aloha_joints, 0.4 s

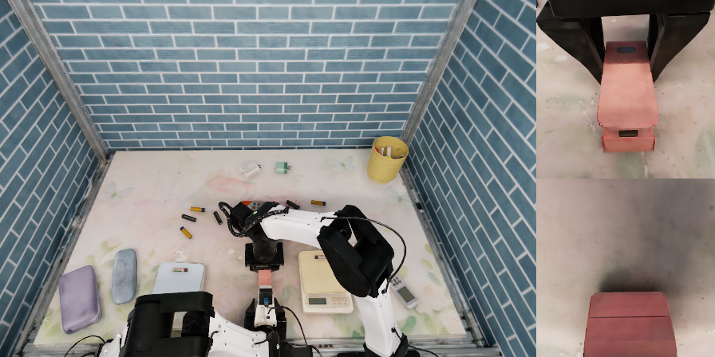R joints 46 117 80 -54 1 46, 254 -38 29, -1 -1 -100, 1 -100 1, 35. L joints -90 123 63 -29 -66 -87, 157 -36 29, 91 0 -41, -1 -100 -2, 52. Camera -143 -31 866, 66 -2 -75, -3 -100 1
[-1.562, 2.152, 1.106, -0.507, -1.148, -1.525, 0.56, 0.806, 2.035, 1.400, -0.947, 0.009, 0.805, 0.37]

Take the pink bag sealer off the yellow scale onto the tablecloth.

[-1.461, 2.170, 1.035, -0.200, -1.129, -1.302, 0.56, 0.806, 2.035, 1.400, -0.947, 0.010, 0.805, 0.33]
